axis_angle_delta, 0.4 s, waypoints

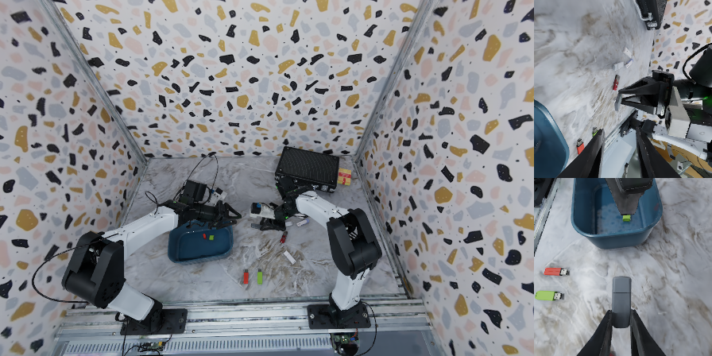R 296 -56 95, -9 66 -74, 100 5 -8, 18. L 299 43 150, 9 -84 -53, 8 -53 84, 38. Camera -102 -52 880, 63 -3 -78, -3 -100 1

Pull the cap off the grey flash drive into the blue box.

right position: 0.5 1.1 1.8; rotation: 0.71 -0.57 0.41 6.6; gripper: 0.0
left position: -0.1 -0.8 0.1; rotation: -0.60 -0.52 -0.61 2.2; gripper: 3.8
